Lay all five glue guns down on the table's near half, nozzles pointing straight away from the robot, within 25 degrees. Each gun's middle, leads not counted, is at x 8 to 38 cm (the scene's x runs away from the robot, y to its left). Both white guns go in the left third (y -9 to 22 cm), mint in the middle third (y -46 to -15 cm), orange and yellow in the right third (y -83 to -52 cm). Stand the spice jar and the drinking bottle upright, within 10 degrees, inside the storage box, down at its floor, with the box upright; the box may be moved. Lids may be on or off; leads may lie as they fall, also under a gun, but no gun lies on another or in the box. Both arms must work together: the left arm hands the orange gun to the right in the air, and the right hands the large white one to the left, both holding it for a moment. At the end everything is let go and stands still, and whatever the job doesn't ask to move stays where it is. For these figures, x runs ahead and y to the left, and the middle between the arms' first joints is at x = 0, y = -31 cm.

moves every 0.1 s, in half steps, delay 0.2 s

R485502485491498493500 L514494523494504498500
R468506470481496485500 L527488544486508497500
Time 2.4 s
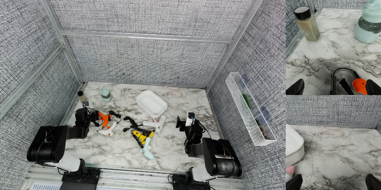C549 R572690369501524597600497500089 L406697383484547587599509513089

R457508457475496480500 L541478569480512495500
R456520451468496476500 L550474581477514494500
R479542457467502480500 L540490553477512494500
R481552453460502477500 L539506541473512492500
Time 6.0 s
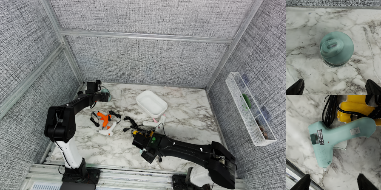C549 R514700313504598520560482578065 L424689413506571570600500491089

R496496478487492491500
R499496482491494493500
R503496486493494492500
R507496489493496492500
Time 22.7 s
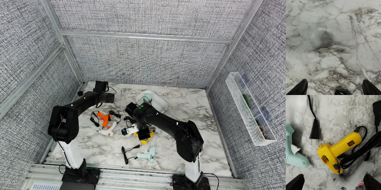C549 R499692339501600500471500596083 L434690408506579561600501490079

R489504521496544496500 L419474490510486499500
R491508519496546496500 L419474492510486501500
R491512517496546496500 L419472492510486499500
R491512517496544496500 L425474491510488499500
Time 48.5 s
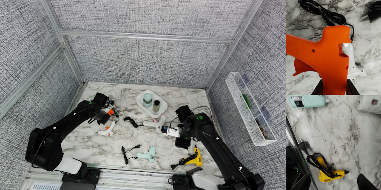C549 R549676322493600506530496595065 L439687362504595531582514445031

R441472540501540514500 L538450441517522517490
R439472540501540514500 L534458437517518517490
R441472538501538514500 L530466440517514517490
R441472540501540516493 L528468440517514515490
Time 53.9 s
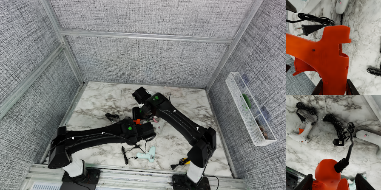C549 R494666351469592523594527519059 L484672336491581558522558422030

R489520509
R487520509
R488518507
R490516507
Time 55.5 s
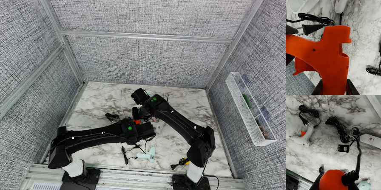C549 R491668353467591525594528520028 L484672336491582557523557421030

R502504502
R502504502
R502504502
R502504502
R502504502
R502504502
R502504502
R502504502 L500498504502500500524
R504504502 L500498504502500500524
R504502500 L500500502502500500521
R498484496500496506490 L496506494
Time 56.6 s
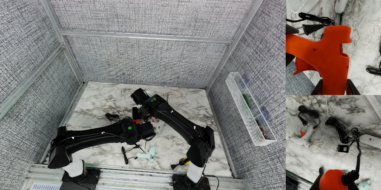C549 R492670353469592525595527519028 L484672336492581558523558422042

R496468494503496510490 L493508490494502502500
R494468494503494510490 L493508492494500502500
R493468492503494510490 L496488476494500502500
R494468494503496510490 L497466460494500500500
R496470494503496508490 L495456454488492495500
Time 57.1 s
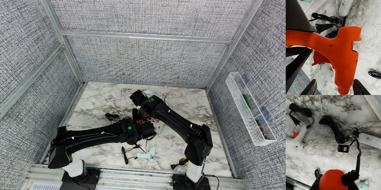C549 R492673354473593525596524517028 L485671337492580560524560423053

R496480498502498504490 L489460455481484489500
R519480517496508502490 L452486467473474488500
R544478531490518503490 L424506473469470486500
R569480541486530503490 L405520483469472486500
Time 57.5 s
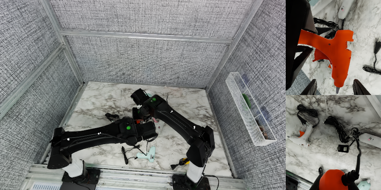C549 R491669353468591525594528519028 L486663333496582558529556423053

R585492542482536501490 L401530491471474490500
R578504529478534500490 L419536490473482492500
R577510517478532500490 L439540492475484494500
R577512513478532502490 L452542497475486492500
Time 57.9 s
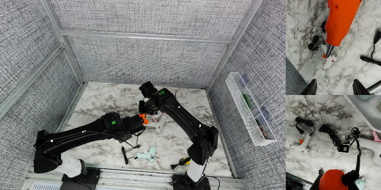C549 R502663360468591526595531506028 L472663332495587548544545423053

R585518510478532502490 L458540501477488492500
R567514505482526501490 L472534498479492493500
R568516499482526501490 L478534500481494493500
R572518495482526501490 L478536504479492491500
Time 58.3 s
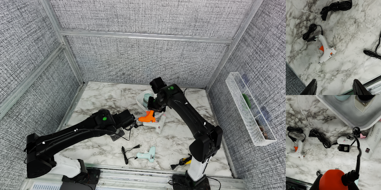C549 R514663364471593524594532489028 L463667334493591540554537425053

R584522494480530501490 L470542508479490491500
R570524495482526501490 L478534504481494493500
R570528493480526501490 L486534505481496491500
R572528493480528501490 L489538509481494491500
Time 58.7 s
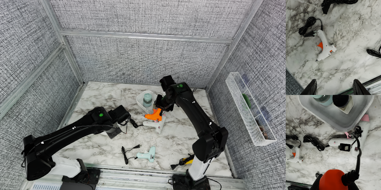C549 R526662366473593524591533475028 L458670337494594534561531427053

R584530492476530502490 L483544513479490491500
R568526491480526501490 L490540507482494495500
R567526489480526501490 L497542508482496495500
R568528491480528501490 L497548512480496495500
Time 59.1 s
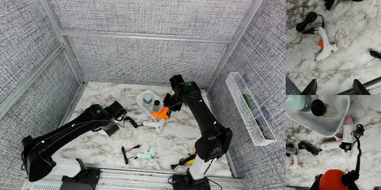C549 R538663367474594522586532462028 L454673340495595530567525430053

R580530490478532504490 L493556519477492494500
R566528491480526501490 L495548512482494495500
R566530491478526502490 L501548510482496495500
R566532493478528502490 L503546512481496493500
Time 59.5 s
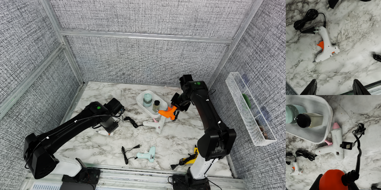C549 R549664368476595522580532449028 L452676344496597525571520433053

R578534499476532504490 L499552518479492493500
R564534501478528504490 L499544512482494495500
R566536503478528504490 L503542512484496495500
R566536501480528503490 L503538514483496493500
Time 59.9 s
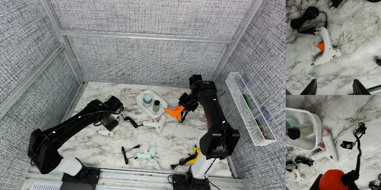C549 R561664368479595521572530438028 L451681348496598520575516436053

R578534503480532503490 L501542518481492493500
R566534501482528503490 L503534514483494493500
R568536501482530501490 L507530516485494493500
R570540499482530501490 L509526517487494491500
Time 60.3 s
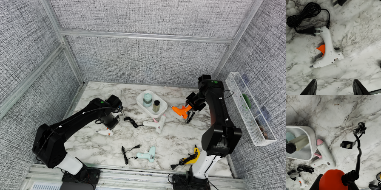C549 R572665369480596521563529428028 L449685351495599515578513439053

R582540500484536501490 L506530522487492491500
R592552496478544502490 L504536524485490491500
R591562490474550502490 L502538528483490491500
R562556492476538502490 L505530520485492493500
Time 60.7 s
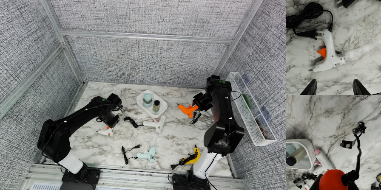C549 R583666370483596522551528419028 L449689354496599511581510442053

R543566481470538504490 L507530518485492493500
R532574472468540504490 L507528514485492493500
R517592457468546504490 L505528514485492493500
R506610443466550504490 L503528510485492493500
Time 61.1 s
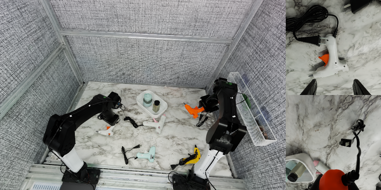C549 R593671369486597519535523409028 L448692359497600508583507445053

R498600446472546502490 L504524504487494493500
R488584447480544499490 L506520502487494493500
R485572453488542495490 L506520502489494493500
R478574447488542495490 L506520502489494493500
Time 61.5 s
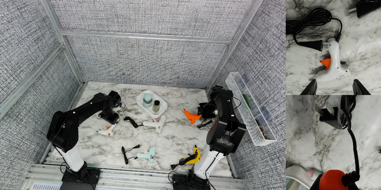C549 R593683363485598509518512402028 L448694361497600505585505447053

R483558463490532495490 L506518498490496495500
R482566467488532495490 L506518498490496495500
R483576463487534493490 L506518498490496495500
R479584451486536495490 L504518498488496495500
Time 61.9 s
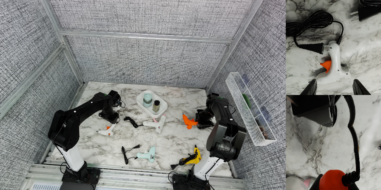C549 R590692356488599509500509400028 L448695363498600505586504448053

R483570459488530495490 L504516496490496495500
R488564471490528497490 L504516496490496495500
R494556478492524495490 L505516492490496495500
R494556476490522495490 L505516492490496495500
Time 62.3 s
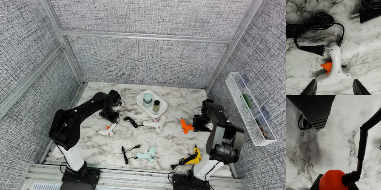C549 R587702351490599507487505401028 L448695364498600504586504449053

R494552474488520495490 L505516492490496495500
R496548474488518495490 L506518494488496495500
R498540474488514495490 L504514494490496495500
R500540474488510497490 L502508494494498496500
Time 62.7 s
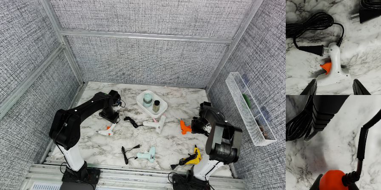C549 R586707351491599508478506403028 L448696364499600503586502449053

R500540474486508497490 L500502494
R498544472486508497490 L500500494
R498548470484508497490 L498500496
R498550468484506497490 L498500496
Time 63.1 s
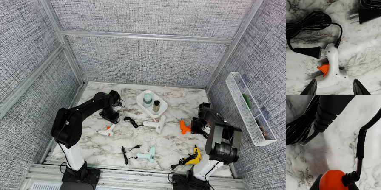C549 R586709351492599510475508403028 L449698363501600500587499451053

R498546468482506497490
R498542466482504499490
R498540466482504499490
R498538466482504499490
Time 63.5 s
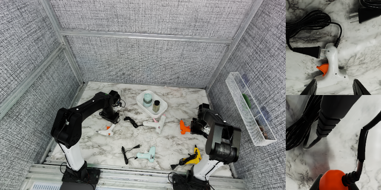C549 R586710352493599511474509404028 L449698363501600500587499451053

R497538464480504499490
R497538464480504499490
R498532468482504499490
R498520476488502499490
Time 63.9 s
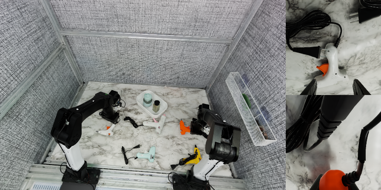C549 R586712351493599509473507404028 L449698363501600500587499451053

R499508486492502499490
R499508486494500498490
R499508486494500498490
R499508488494500498490
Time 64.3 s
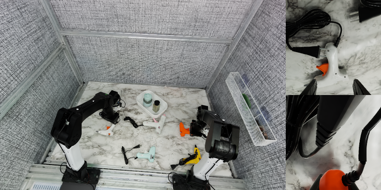C549 R586714349493600506472504404028 L449698363501600499587499451053

R501504492
R502502494
R502502494
R500500494
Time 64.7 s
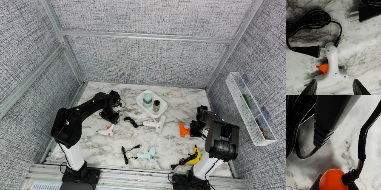C549 R586715348494600504472502404028 L448698363501600499587499451053

R500500496
R500500496
hold
hold
hold
